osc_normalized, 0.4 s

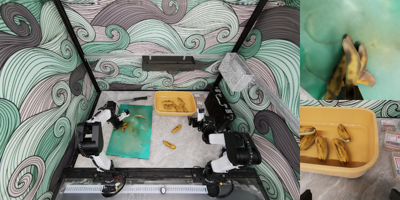R 384 -287 88, 91 14 -39, 13 -99 -3, 93. L 325 282 56, 15 -21 -97, -72 -70 4, 8. Camera -134 62 892, 65 0 -76, 0 -100 0

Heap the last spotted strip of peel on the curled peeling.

[0.000, 0.000, 0.000, 0.000, 0.000, 0.000, -1.00, 0.002, -0.001, -0.023, 0.001, -0.002, 0.004, 0.95]
